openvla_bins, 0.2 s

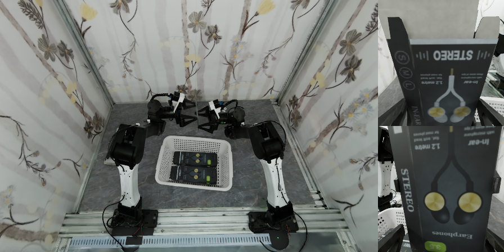R 50 -31 885, -99 5 -14, -14 -71 69, 94. L 27 -69 842, 99 -4 -9, -3 77 -64, 90. Camera 883, -2 -61 -79

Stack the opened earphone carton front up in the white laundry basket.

126 129 128 125 127 127 255 130 129 127 128 128 128 234
